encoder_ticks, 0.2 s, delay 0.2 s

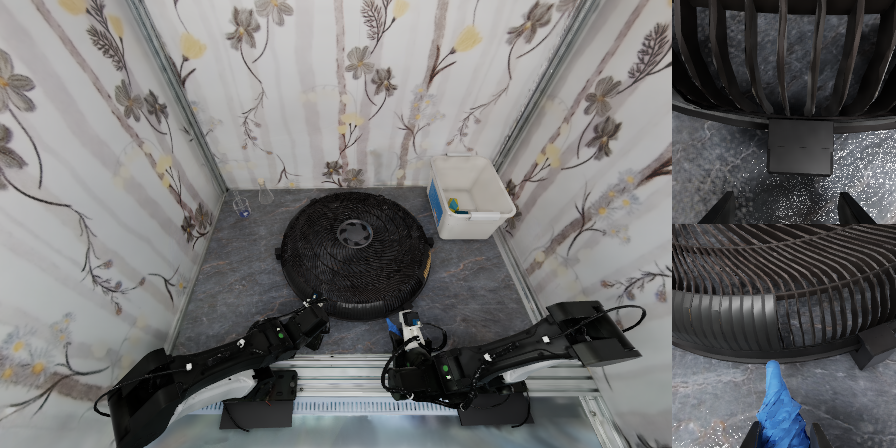R joints 97 76 28 -25 54 79, 107 -75 75, 78 26 -57, 23 -96 -13, 27. L joints -54 53 16 -25 -16 -26, 155 167 27, 48 -20 -85, -43 -90 -3, 60. Camera -127 88 870, 62 0 -78, -3 -100 -2
3149,2912,2370,1764,2659,2942,27,1437,2656,2225,1767,1870,1749,60

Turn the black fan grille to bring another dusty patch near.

3149,2912,2370,1764,2659,2942,0,1485,2768,2249,1897,1891,1798,60
